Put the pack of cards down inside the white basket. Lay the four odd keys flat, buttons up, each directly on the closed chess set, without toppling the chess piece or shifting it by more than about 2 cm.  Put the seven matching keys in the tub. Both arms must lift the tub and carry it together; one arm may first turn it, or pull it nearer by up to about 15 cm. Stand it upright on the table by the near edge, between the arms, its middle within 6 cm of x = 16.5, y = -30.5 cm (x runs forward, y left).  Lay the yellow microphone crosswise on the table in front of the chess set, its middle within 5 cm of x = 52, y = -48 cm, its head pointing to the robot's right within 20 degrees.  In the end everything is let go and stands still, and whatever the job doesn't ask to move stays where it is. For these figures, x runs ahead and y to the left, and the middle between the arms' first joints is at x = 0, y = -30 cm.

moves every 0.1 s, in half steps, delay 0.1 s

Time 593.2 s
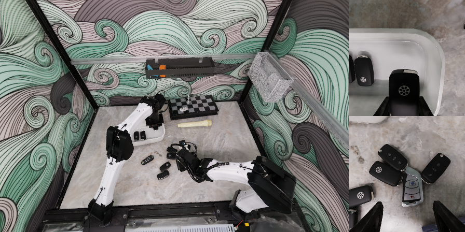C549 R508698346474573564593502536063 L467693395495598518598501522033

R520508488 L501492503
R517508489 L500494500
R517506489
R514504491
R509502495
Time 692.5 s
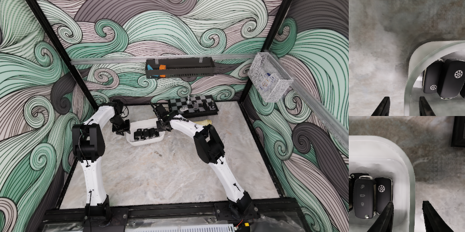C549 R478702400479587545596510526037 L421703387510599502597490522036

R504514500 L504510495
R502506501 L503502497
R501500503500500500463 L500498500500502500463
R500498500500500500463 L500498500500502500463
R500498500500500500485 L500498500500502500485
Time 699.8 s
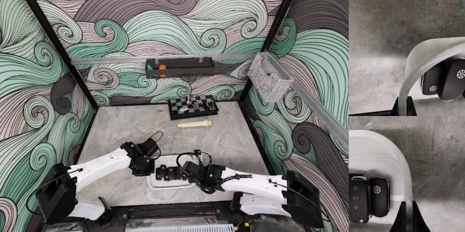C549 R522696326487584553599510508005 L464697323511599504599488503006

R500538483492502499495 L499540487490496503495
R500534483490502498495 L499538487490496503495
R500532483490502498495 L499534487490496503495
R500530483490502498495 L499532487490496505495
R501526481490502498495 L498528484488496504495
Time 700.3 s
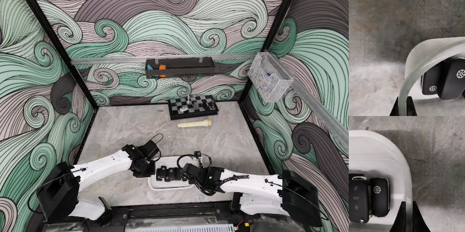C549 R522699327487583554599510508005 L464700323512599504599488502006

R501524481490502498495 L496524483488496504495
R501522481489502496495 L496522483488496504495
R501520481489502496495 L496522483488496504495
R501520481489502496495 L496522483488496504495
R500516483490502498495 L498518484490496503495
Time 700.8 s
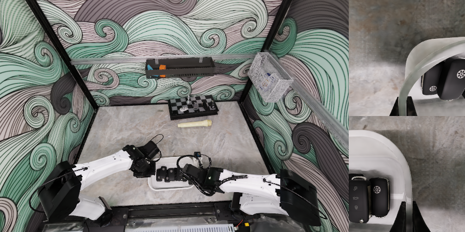C549 R522701326488584553599510508005 L464702322511599503599489502006

R501510487492500499531 L498512489493496502531
R501506492496500500531 L500506494496496500531
R502500501499508504522 L502502494496494499522
R504494517503520510500 L506500491493490495500
R503494519505522510500 L506500491493490495500
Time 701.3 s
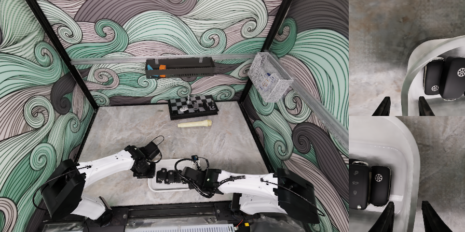C549 R522703321487588546598505517035 L463703322508600502600492499035

R502494518505520510500 L507500492493490495500
R500494515505518509500 L506500491495492496500
R499494513505516509500 L505500493496494499500
R500480506504512506500 L502484494
R501464498503506503500 L500468496
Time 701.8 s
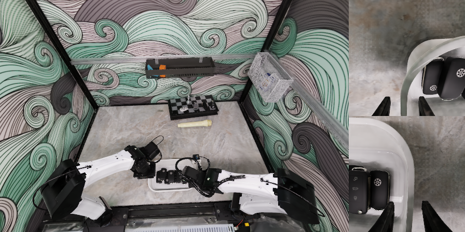C549 R522703323488587548599509510035 L464703321509600501599491504035

R504438491 L494438498
R506414485 L495410502
R518406486 L485396505
R534412485 L470398499
R543434489499498491500 L460420493
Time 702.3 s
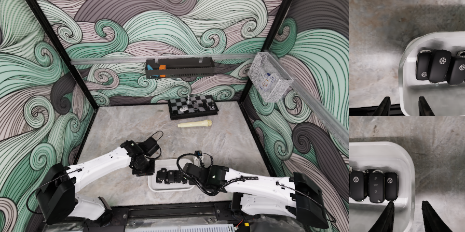C549 R523688322484585550599514508035 L463690322511599502599489505035

R542448491497498490500 L459436490
R533472493497498490500 L472460489497506503500
R522484494497496490500 L483472493
R511492494498494493500 L490480498
R504490495500494496500 L495482502
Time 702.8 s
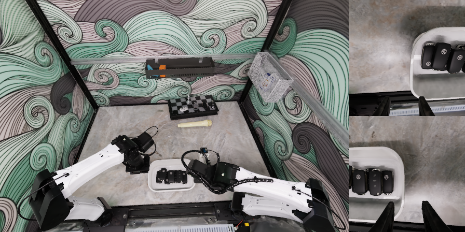C549 R528683321488586549599511506035 L459684320508600498600492505035

R501488496501494498500 L498482506505502498500
R499488497501494498500 L500480506506502496500
R499490497 L500482506506502496500
R498492499 L498488506
L497496501
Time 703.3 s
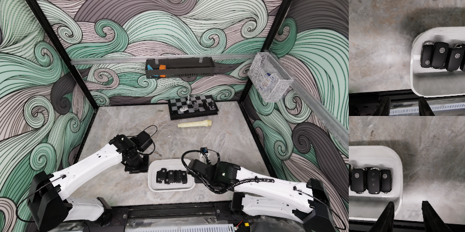C549 R528682321488586549599510507035 L459682321510599501599490504035

hold
hold
hold
hold
hold
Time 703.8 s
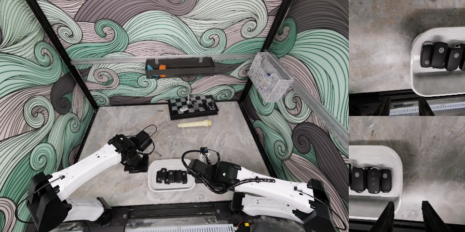C549 R528682321488586549599509508035 L459682321510600500599490503035

hold
hold
hold
hold
hold
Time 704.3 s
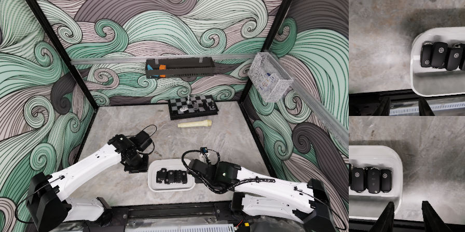C549 R528682321488586549599509508035 L459682321510599501599490503035

hold
hold
hold
hold
hold
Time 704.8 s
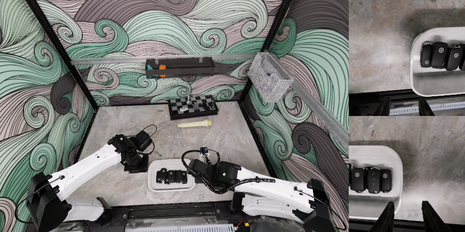C549 R528682321488586549599509508035 L459682321510599501599490503035

done
